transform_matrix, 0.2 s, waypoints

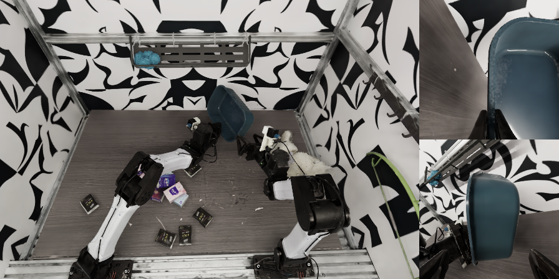R 426 -217 180, 91 42 0, 38 -83 -42, 87. L 550 -113 111, 85 -47 -24, 13 -26 96, 6. Camera -117 -31 879, 61 -4 -79, -4 -100 2
right matrix: 0.174 0.379 0.909 0.426 -0.381 -0.825 0.417 -0.217 0.908 -0.418 0.001 0.180; gripper: 0.087
left matrix: 0.512 0.126 0.850 0.550 0.844 -0.255 -0.471 -0.113 0.158 0.959 -0.237 0.111; gripper: 0.006

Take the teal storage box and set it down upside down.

right matrix: 0.174 0.379 0.909 0.426 -0.381 -0.825 0.417 -0.217 0.908 -0.418 0.001 0.181
left matrix: 0.513 0.128 0.849 0.550 0.844 -0.258 -0.471 -0.114 0.159 0.958 -0.240 0.113; gripper: 0.000
